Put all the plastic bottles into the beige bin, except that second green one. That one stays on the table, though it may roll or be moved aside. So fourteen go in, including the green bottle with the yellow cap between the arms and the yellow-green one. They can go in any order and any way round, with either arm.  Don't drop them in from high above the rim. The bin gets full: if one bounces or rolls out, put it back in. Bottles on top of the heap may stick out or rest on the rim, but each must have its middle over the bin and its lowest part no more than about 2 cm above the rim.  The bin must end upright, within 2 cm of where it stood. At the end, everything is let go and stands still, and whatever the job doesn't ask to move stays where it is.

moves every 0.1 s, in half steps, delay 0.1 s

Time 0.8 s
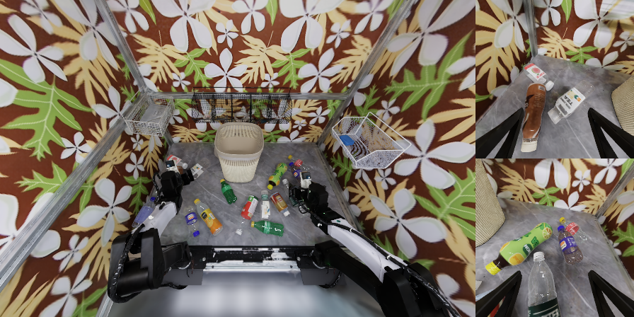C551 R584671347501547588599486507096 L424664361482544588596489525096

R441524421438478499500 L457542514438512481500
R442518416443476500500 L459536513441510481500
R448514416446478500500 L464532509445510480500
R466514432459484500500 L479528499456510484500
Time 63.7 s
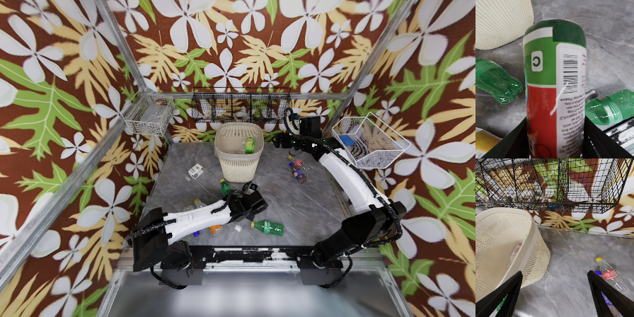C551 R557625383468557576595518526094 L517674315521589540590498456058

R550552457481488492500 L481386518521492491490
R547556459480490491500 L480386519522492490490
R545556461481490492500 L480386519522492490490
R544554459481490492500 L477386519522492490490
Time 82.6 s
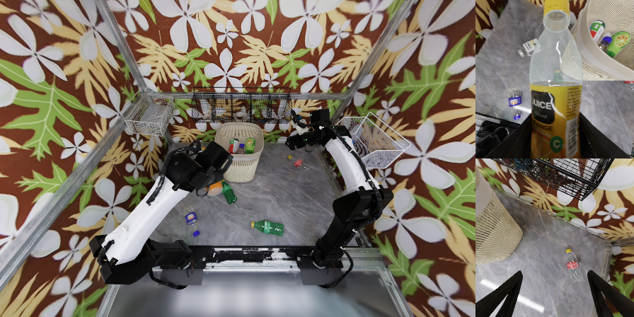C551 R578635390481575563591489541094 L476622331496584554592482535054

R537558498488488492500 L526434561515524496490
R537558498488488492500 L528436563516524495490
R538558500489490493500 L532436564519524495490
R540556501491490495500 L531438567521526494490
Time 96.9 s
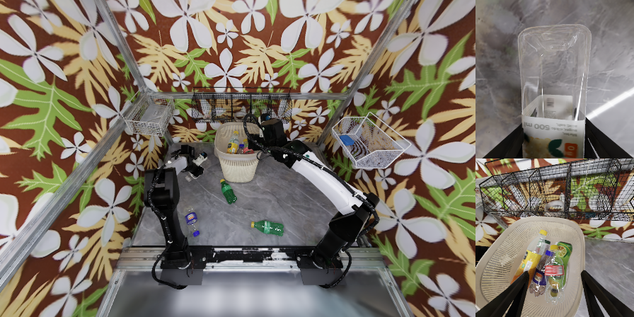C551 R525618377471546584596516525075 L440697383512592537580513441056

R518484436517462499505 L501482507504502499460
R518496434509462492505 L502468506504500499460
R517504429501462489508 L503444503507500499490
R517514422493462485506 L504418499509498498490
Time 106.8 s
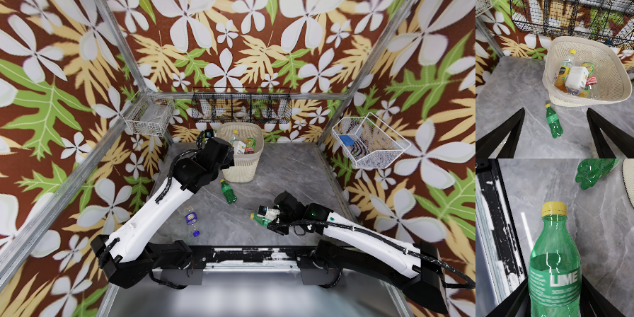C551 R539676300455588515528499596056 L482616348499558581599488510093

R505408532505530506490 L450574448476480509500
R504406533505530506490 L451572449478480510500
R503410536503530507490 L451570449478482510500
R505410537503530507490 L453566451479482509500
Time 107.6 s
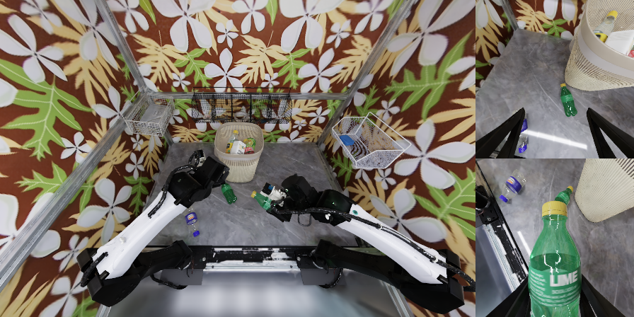C551 R536649309451582530550499586056 L471633334488572568596493525093

R498416551506528511490 L453570448478486510500
R496418555506528511490 L454570450478486510500
R495420558506528511490 L456570448476486509500
R492422560506528511490 L457572450475486510500
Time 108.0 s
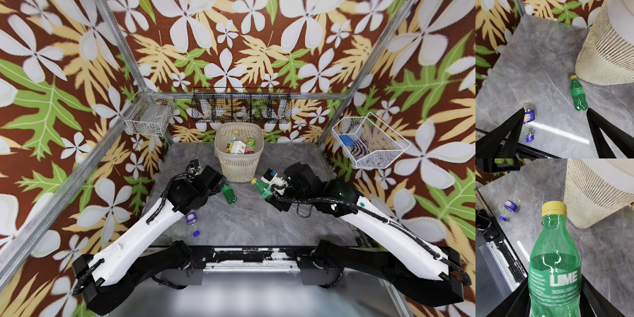C551 R534636316450578538560500580056 L465642327483577562595497531093

R492424563506528511490 L457572447475486507500
R492426566506528511490 L456572448475486507500
R490428570506528511490 L454572447475486507500
R490432573505528509490 L456570448475486507500
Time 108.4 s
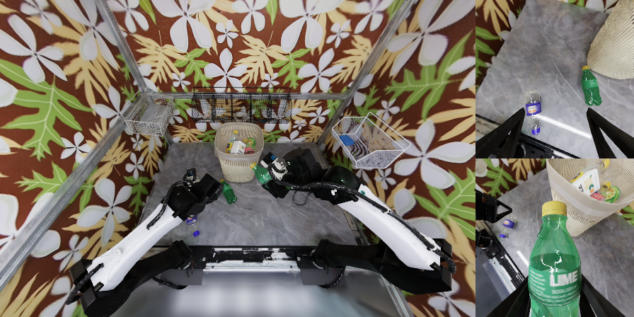C551 R531625325450574545569502572056 L460651321479581554593500536093

R488436574505526509490 L456570448474488509500
R488438577505526509490 L456570448474486509500
R488442577505526509490 L456572448474486509500
R487444580506526511490 L457572447474486509500
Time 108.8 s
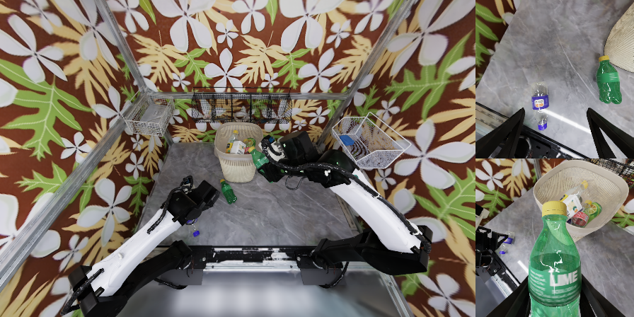C551 R528616336452571551576505564056 L455660315475585546591504541093

R487448580507526512490 L457574450471486508500
R489452581509526514490 L459574456471486508500
R488454584510526515490 L468558467475488507500
R487454588512526518490 L478542476479492506500
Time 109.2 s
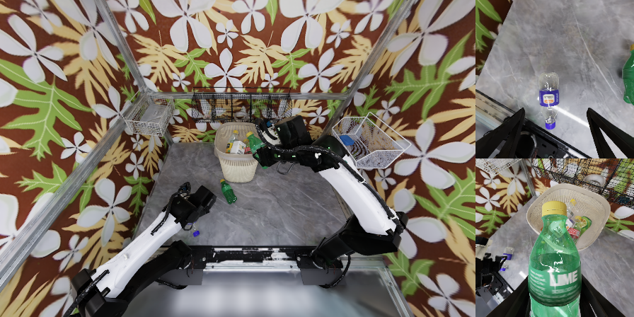C551 R524609348453566558582509556056 L449670310471589535588510547093

R486458591514528520490 L487524484484496505500
R484460595516528523490 L489520486485498507500
R481464600517532525490 L489518483486498509500
R482468605520534528490 L487516484486500509500
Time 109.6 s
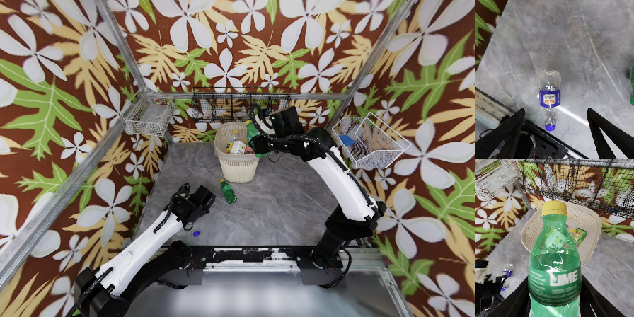C551 R520606360455561565587514547056 L449672310471590533587510549093

R482482605517536527490 L486516483486500509500
R485492605516536526490 L486514483486500509500
R488504597510534522490 L489512483488500507500
R491508584511532520490 L490508485492500506500
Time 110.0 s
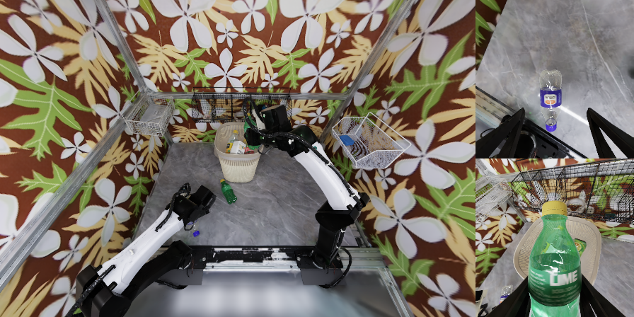C551 R516608373459555573591521535056 L448674309470590530586513549093

R499504568508528517490 L491504489495500504500
R503490549510522512490 L495502494
R504496543508518509490
R506500539506516508490
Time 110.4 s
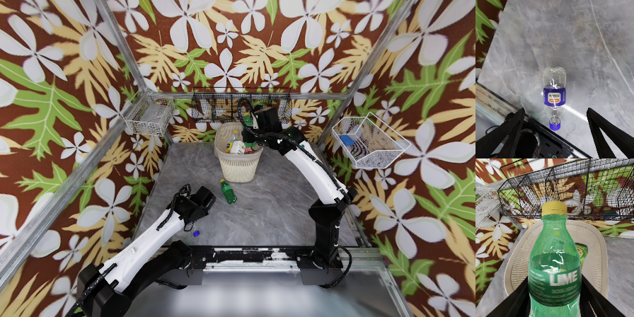C551 R515612380463554576593526526056 L447675308468591527586516548093

R506498539506514508490
R506498536506514508490
R506502536507514505490
R506502533505512503490
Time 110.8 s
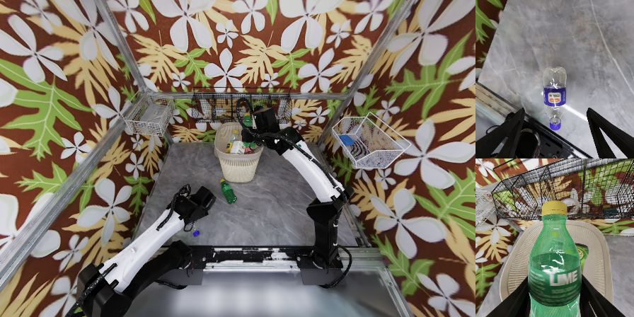C551 R514614382465554577593528523056 L447675308468591527586516548093

R506506533505512503490
R506508533505512503490
R507500531505510503490
R506500526505510503490
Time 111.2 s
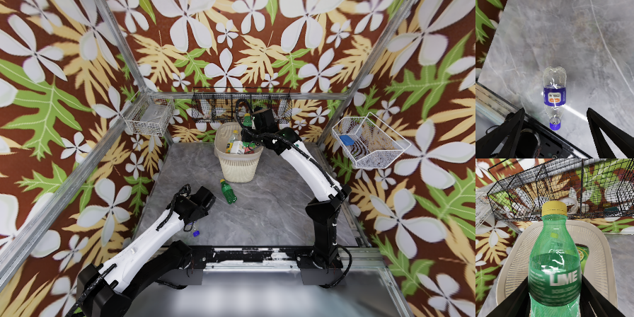C551 R514616384466554577593530520056 L447675308468591527586516548093

R506498523506508501490
R508494522506508501490
R508492522506508501490
R508492522507508502490
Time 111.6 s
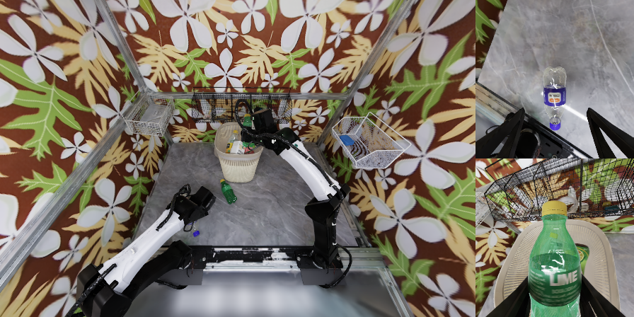C551 R514617384467554577593530519056 L447674308468591527586516548093

R508492517506506501490
R508490509506504501490
R504494505
R500496503
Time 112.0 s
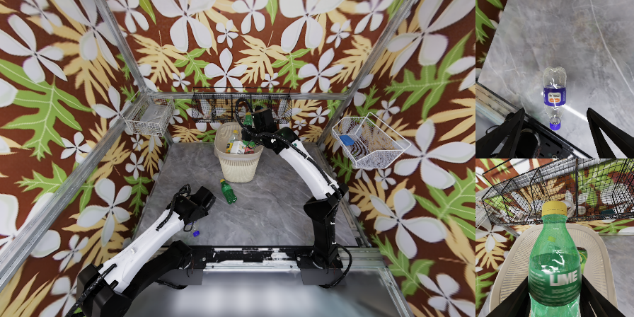C551 R515616387469552579594530517056 L447674308468591527586516548093

hold
hold
R500504497
R500504497
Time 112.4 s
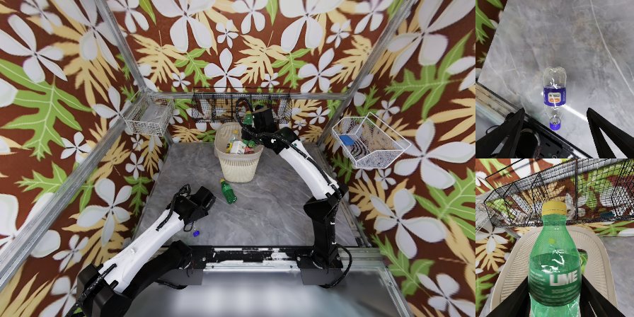C551 R515616387469551580594530517056 L447674308468591527586516548093

hold
R500496497
R500494497
R500494497
R500496497
R500494497
R500496497
R500496497
R500496497
R500496497
R500496497
R500494497500500500520 L494524502
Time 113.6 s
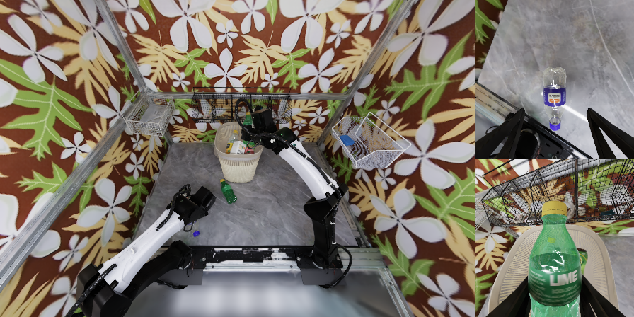C551 R515617387469552580594530517056 L447674308468591528586516548093

R500492497500500500520 L488546504
R500490497500500500518 L482572507
R500496500 L483580511
R502498496499500498500 L488576517503502497493
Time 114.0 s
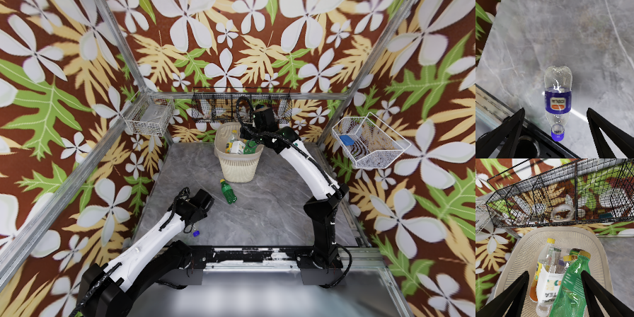C551 R515614387469550580594531517075 L444682307466591525585518550093

R504498492499498498500 L493568523505504496493
R513492484506498501500 L499550524505504496484
R521484475511496504500 L503540523505506496488
R532480469522496508500 L507522518505506496460
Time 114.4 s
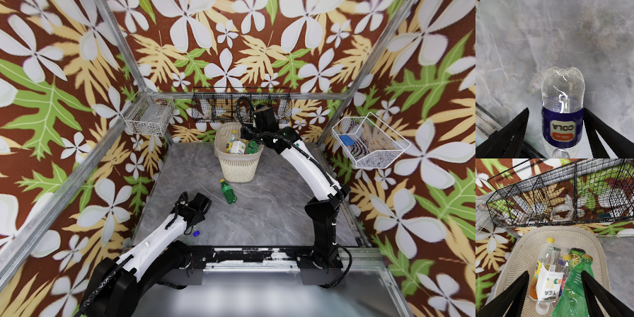C551 R517615385469552580594529517075 L441693308466590525585518550078

R534464475533494515500 L507512512502504496460
R535464482537494517500 L505506506500502497460
R530466489537492517500 L504506502497502497460
R528470493533492515500 L507494502499502496460
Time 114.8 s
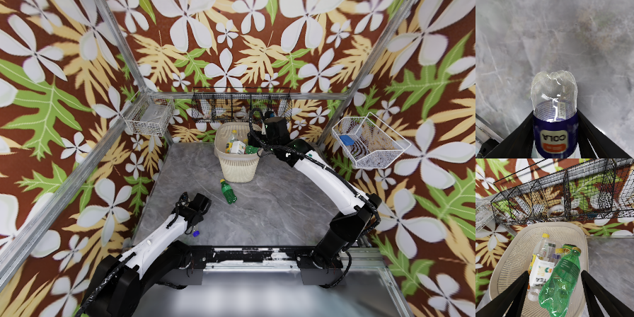C551 R525615379467543584593530521075 L442694309466590527586517549055

R528474490527492511500 L507480502499502496460
R531470490521492506500 L511454501
R534470488514494501500 L515430506501504494490
R536476487507494499500 L519414508502506493490
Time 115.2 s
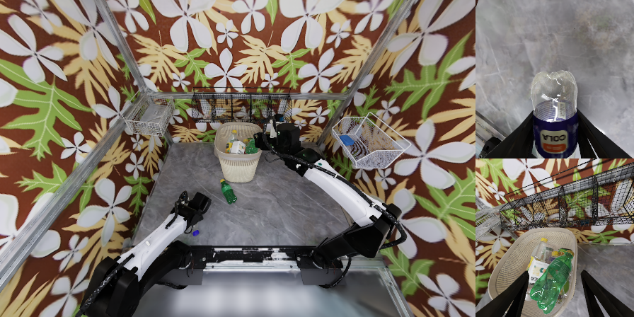C551 R531612377465533588592530525075 L442691310467590528586516549055

R539488484502494496500 L517414502499508493490
R540502483499494493507 L517416496497510493490
R542514482495494491507 L516416495497512493490
R540522480494494489508 L518416493498514491490
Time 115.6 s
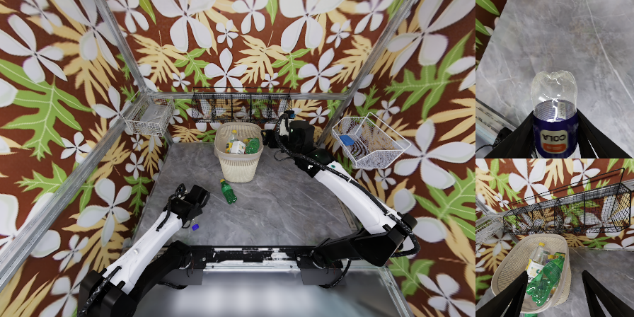C551 R539606375465529589592529527079 L444677313470589533587512548055

R539524479494494489505 L518416493498516491490
R539524479494492489507 L519416495499516493490
R539522479495492491500 L519416495501516492490
R539520481494492492506 L519416495501516492490
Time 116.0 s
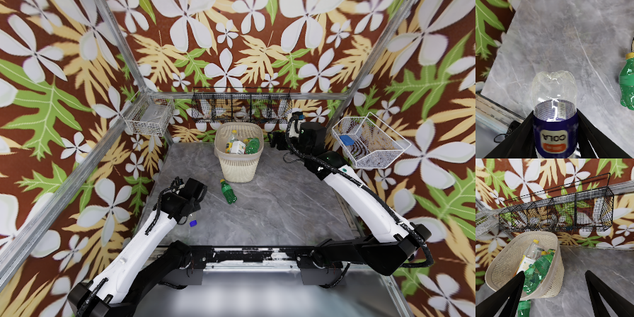C551 R547607372466531589593525526088 L446663314474589537590508544055

R538522480492494491500 L519416495502516490490
R536522481492494491505 L519416498504518492490
R538524480492492491500 L519418498504518492490
R539526481491492489500 L521418501504518492490
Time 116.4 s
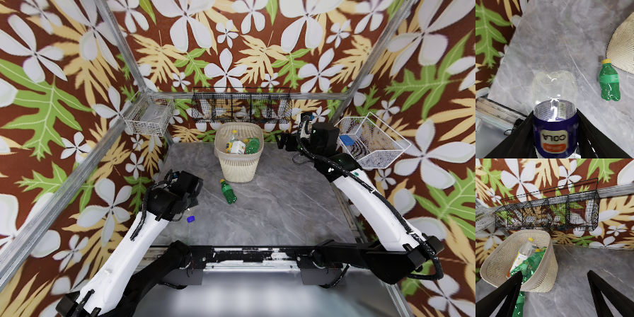C551 R555606370468532589594522526094 L447648315479588544592503539055

R539524481490492490500 L524418504504516492490
R535524479491492492500 L525420508507516492490
R536524478491492492500 L527422511507516492490
R536524478492492491500 L529424517508518491490
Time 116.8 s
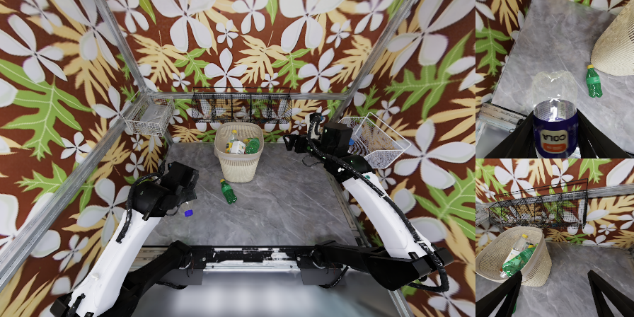C551 R564606368469535589595518526095 L450635317484585549594498533055

R536524478492492491500 L532424523509518492490
R535526479491492492500 L536428532509518492490
R535528479491492492500 L539432538508516491490
R535526479489490493500 L543438547507516492490
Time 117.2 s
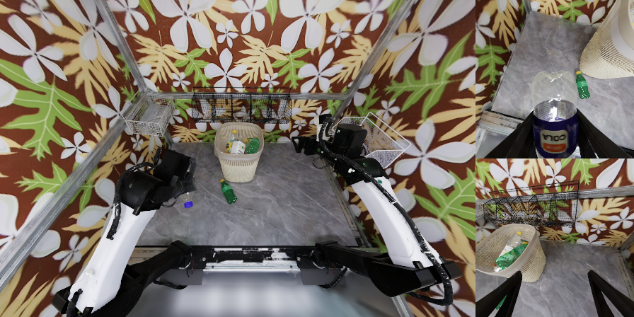C551 R572605365471536589596514525095 L453622322489582556596494528055

R533526481489490493500 L546444553507516492490
R517524486491490495500 L548454559504516492490
R500520490493490498500 L549458563504516492490
R489514493494490499500 L551464567504516492490
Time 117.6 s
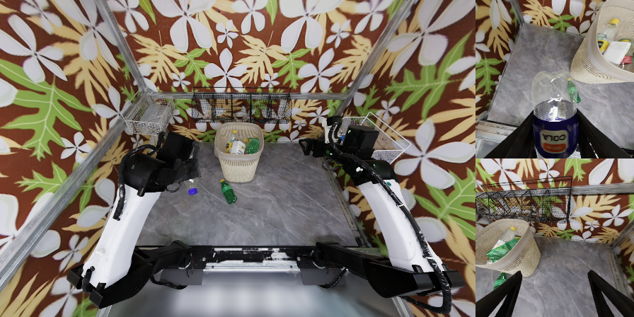C551 R579607363473540588596512525095 L458614331493581559597491523055

R491512495496492501500 L551466569505516491490
R492510496497494503500 L554468570505516491490
R493508498 L552468571507516489490
R494508499 L552468571510514487490
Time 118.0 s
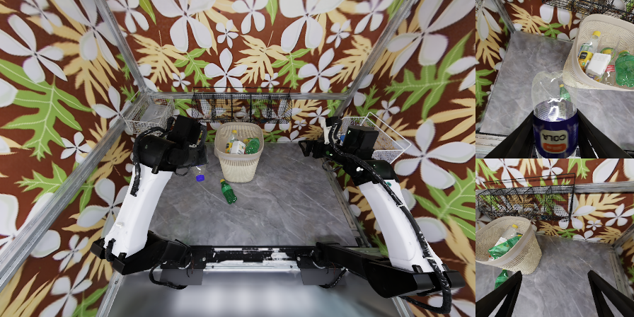C551 R578608362470541587596512527095 L465609343498580561598489517055

R497508500 L552470571510516487490
R497508500 L555468571516516485490
R500508500 L556464576520516484490
R500506500 L559466579523518484490
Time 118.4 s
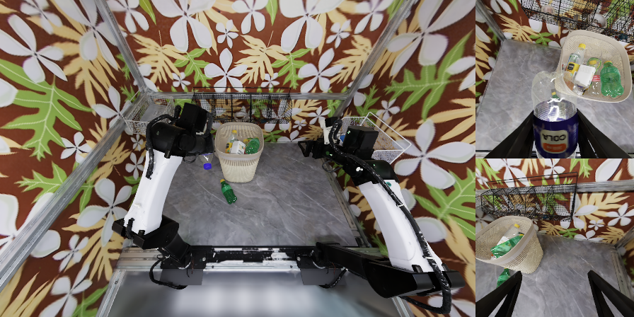C551 R578608362469541586595512529095 L471606353504577564598484512055

L562460583529518482490
L562464589530520483490
L563466590531520485490
L562472596531520488490
